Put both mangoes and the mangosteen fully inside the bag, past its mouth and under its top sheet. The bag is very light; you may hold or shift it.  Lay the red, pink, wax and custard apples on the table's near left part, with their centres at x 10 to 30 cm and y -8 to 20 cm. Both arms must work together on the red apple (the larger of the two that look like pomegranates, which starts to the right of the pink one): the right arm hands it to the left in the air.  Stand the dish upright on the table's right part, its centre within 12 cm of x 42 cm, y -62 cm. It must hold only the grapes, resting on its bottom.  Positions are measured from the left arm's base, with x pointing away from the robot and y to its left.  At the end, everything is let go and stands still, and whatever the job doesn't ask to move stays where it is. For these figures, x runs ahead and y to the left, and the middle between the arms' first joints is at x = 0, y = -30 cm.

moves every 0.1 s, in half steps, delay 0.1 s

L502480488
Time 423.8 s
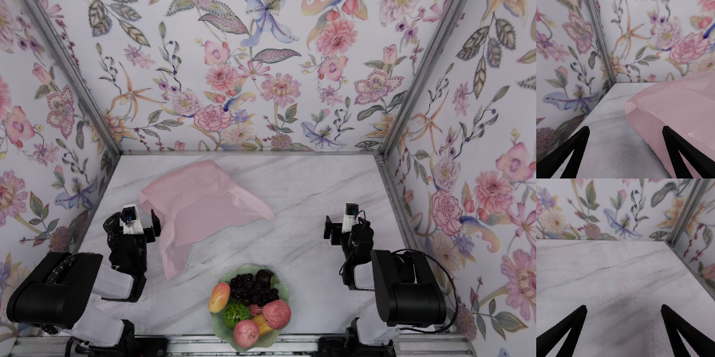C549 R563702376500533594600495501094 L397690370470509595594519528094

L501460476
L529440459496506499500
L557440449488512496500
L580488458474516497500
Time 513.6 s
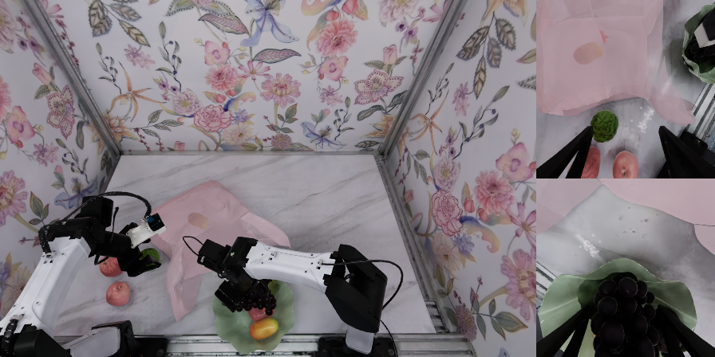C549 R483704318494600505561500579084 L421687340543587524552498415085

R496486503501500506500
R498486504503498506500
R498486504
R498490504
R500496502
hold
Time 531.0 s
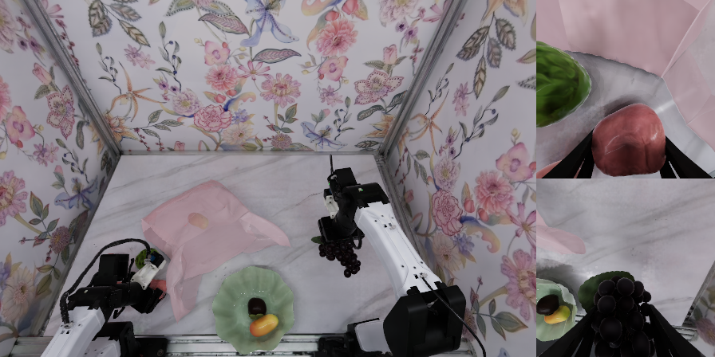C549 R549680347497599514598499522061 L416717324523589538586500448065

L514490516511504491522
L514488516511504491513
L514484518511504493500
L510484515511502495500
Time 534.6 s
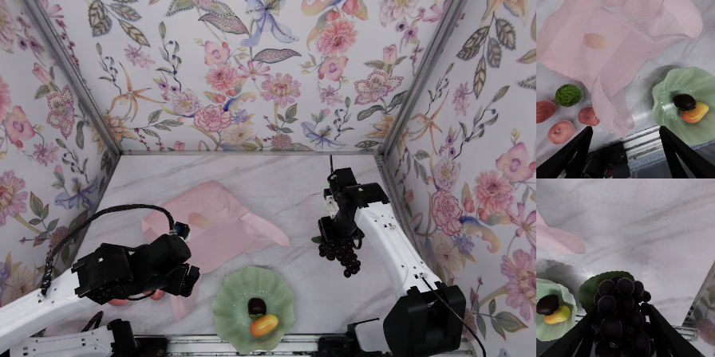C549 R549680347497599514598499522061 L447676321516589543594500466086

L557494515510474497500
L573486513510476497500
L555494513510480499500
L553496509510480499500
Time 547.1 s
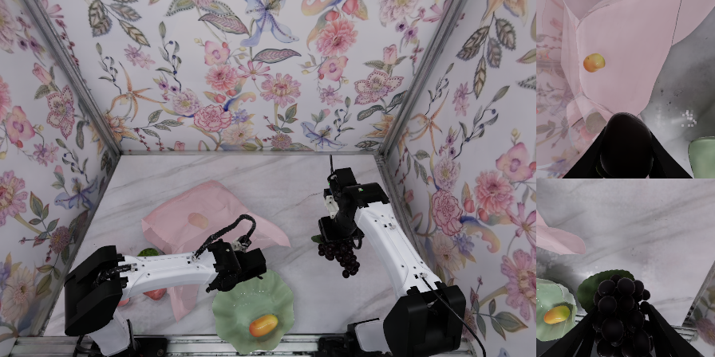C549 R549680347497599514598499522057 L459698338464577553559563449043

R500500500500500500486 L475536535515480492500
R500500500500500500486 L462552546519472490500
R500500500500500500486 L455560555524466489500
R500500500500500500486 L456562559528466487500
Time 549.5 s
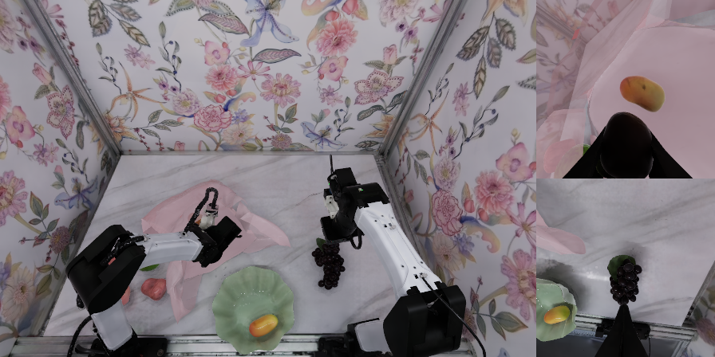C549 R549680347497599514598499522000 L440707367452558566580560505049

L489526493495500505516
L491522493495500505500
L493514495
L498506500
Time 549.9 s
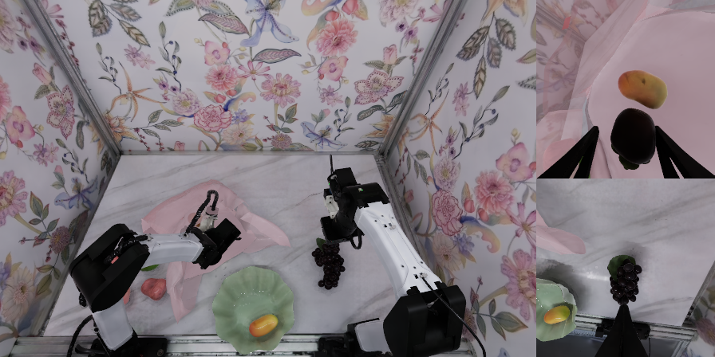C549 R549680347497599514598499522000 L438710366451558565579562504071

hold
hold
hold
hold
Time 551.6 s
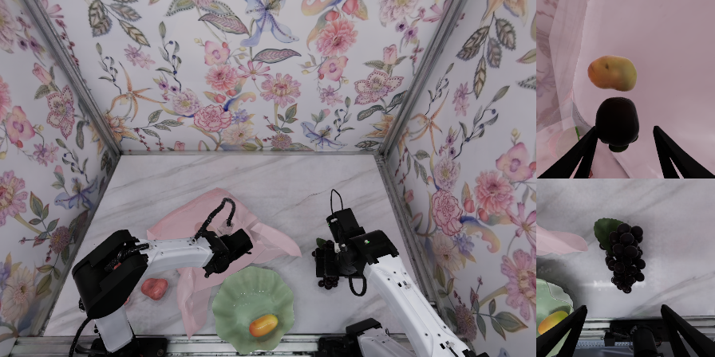C549 R549689329499597523600501500093 L450712352461577550576557470071

R506510501 L539464447469520492500
R504506501 L539456451471522492500
L538452452473522492500
L535450450473524492500
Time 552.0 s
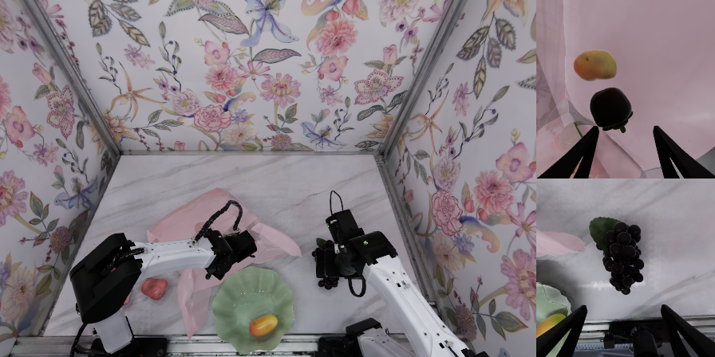C549 R550690329501597523600499499093 L455709346465583543573553456071

L533446448473526492500
L524432443474530481500
L518418438478534471500
L515412431479536461500
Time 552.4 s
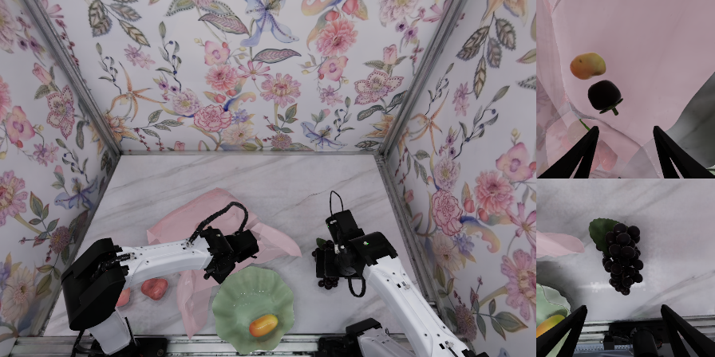C549 R550690329501597524600499499093 L458703342473588539568546443071

L512422425479538459500
L523448418473540460500
L535466414471542462500
L554480408469544460500
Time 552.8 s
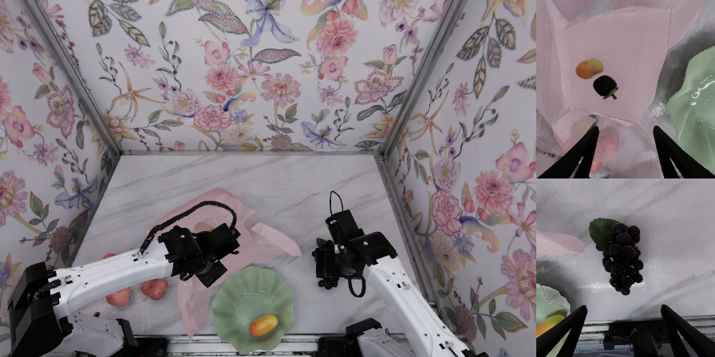C549 R550690329501597523600499499093 L459691334497593536565529430071

L565486403469544458500
L575486403470544454500
L583482406470542452500
L584482408470542450500
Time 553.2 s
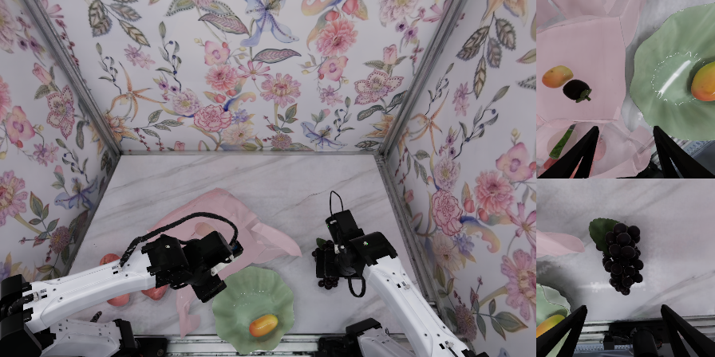C549 R550690329501597523600499499093 L465691323517596523554511417071

L586482408470540450500
L583490416470540448500
L580492424470540450500
L566488444477532457500
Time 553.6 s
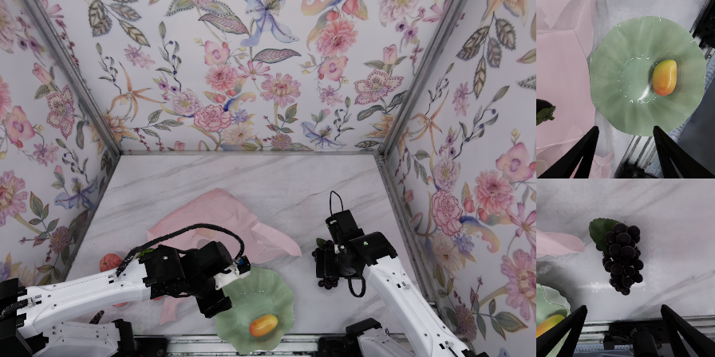C549 R550690329501597523600499499093 L473694313535593507541492409071

L560488453479530459500
L555490461481528461500
L549496464480528465500
L546494470482524467500
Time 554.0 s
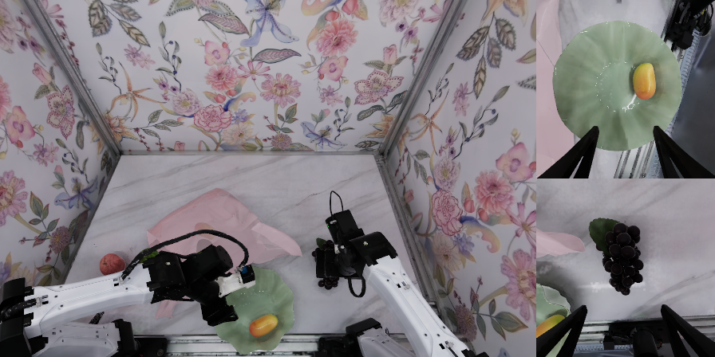C549 R550690329501597523600499499093 L478698308546589495529480407071

L542488475485520472500
L537486477487520474500
L535486478489518474500
L531492480487518476500
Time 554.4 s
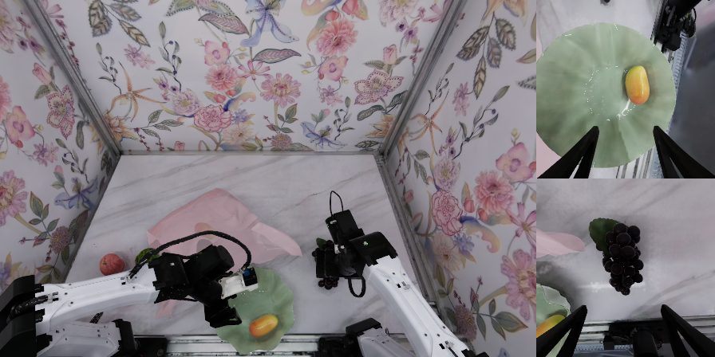C549 R550690329501597523600499499093 L481700307551585488523473406071

L529494478487518476500
L529490480487516478500
L527482479491514479500
L525476481492512481500
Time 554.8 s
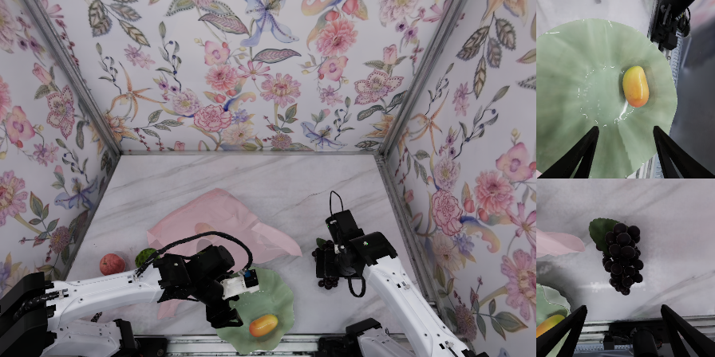C549 R550690329501597523600499499093 L483703307553583483519470407071

L522476483492512483500
L520476482494510483500
L520476482494510485500
L516478486494508487500
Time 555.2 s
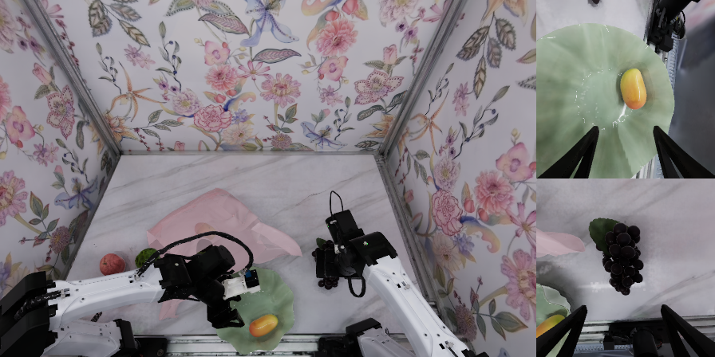C549 R550690329501597523600499499093 L484703306555582482516468407071

L512482487495508489500
L509486491497506492500
L506488497
L502492498
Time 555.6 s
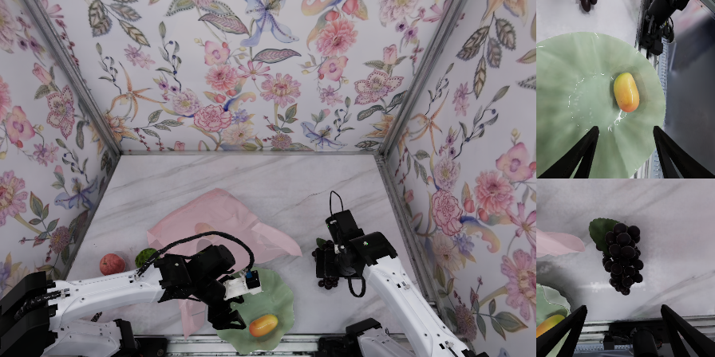C549 R550690329501597523600499499093 L485701305558579478512465407071

L500494500
L500496502
hold
hold
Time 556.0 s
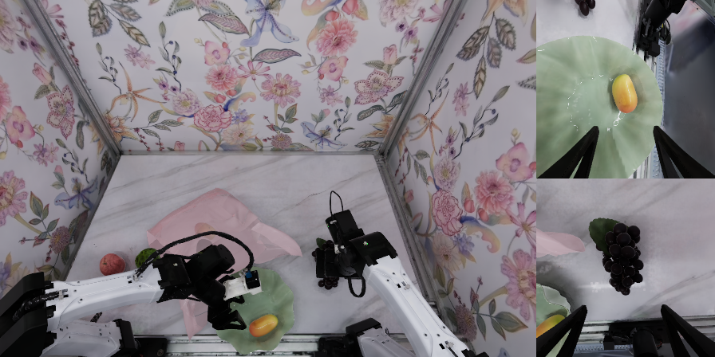C549 R550690329501597523600499499093 L486701304559578477510465407071

hold
R498504518492498501500 L514512500
R496508534486496500500 L527526497
R493516558478492501500 L545548494500502502500
R490518575477490503500 L556568491
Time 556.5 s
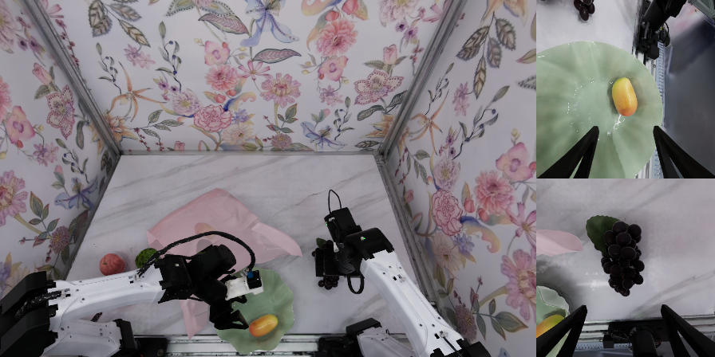C549 R550692331502598517600498500093 L488701304560577477509466407071

R489510569487490504500 L547560496
R489522551497492506500 L542550499
R492534533503494506500 L536540501502494500500
R497542526503496504500 L533542498502494502500
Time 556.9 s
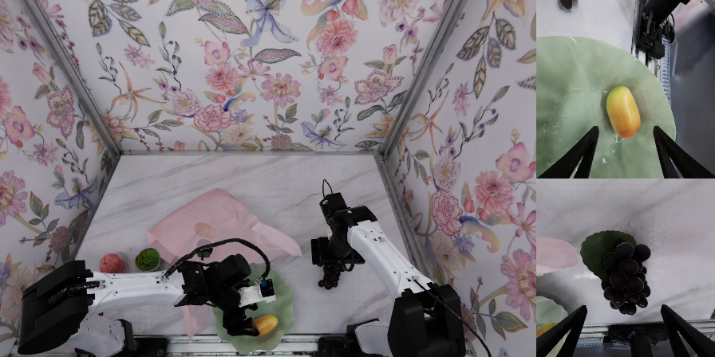C549 R549697339502600507600498503093 L495709302558577475507465407071

R498548516 L525544497501494504500
R498542516 L520538501502492502500
R498536518 L516534502502492502500
R498530516 L512532502501492504500
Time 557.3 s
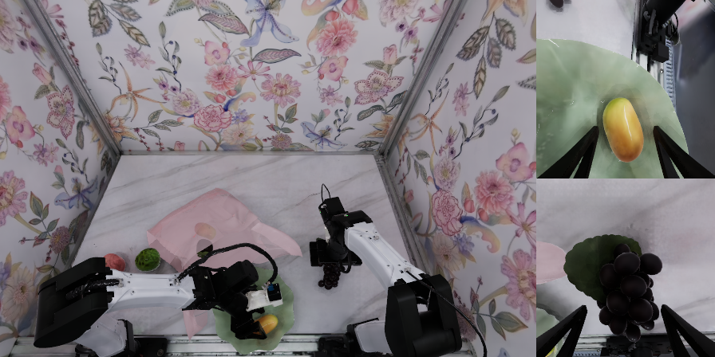C549 R549704340502600506600498504093 L499713301559577475506465406071

R498524514 L504530501499494506500
R500522512 L500526500499494508500
R501522510 L498522502499494508500
R501524508 L496522501499494508500
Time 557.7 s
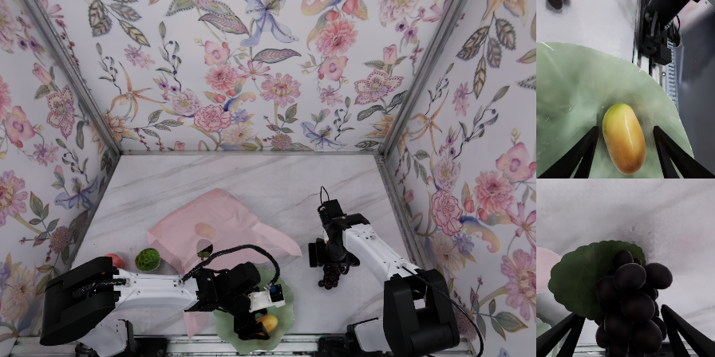C549 R549708341501600508600498504093 L501714301560576476507465406071

R501522506 L496522501499496506500
R501516506500500502494 L496522501499496506494
R501510506500500502494 L496518499499496506494
R501506506500500502489 L496512499499496504489
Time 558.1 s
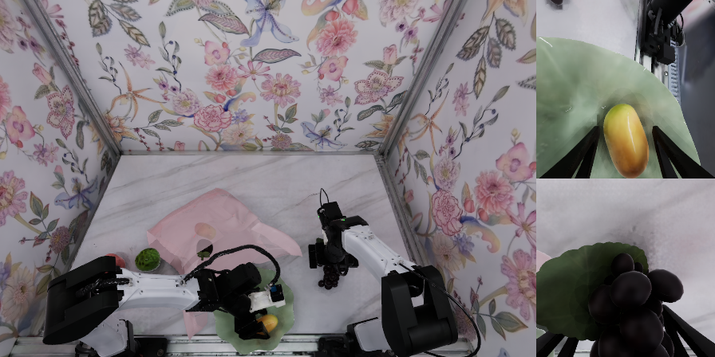C549 R549710341501600508600499504090 L501716302559577476508465407067

R501506504500500502489 L496508499499498504489
R502506502498500502489 L496504499500500502489
R500506502498500502489 L498502500500500502489
R498504502500500502489 L498502500500500500489
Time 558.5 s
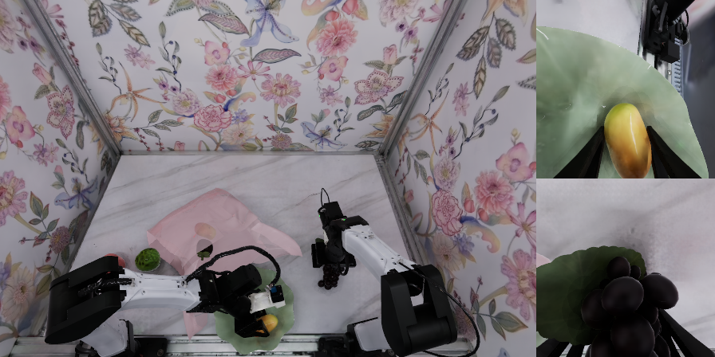C549 R549711342501600508600499504074 L500717302558578477510465407051

R496500501500498502489 L498500500500500500489
R496500501500498502489 L498500500500500500489
R496500501500498502489 L498500500500500500489
R496500501500500502489 L498500500500500500489
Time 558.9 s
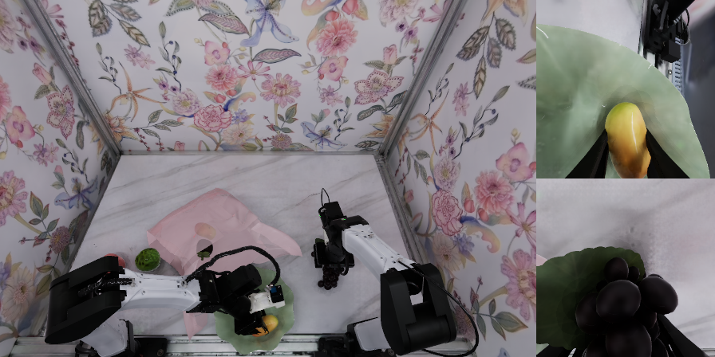C549 R549711342501600507600499504065 L500717302558578477510465407040

R496500501500500502494 L500500500500500500494
R496500501500500502494 L500500500500500500494
R496500501500500502494 L500498500500500500494
R496500501500500502504 L500500500500500500504
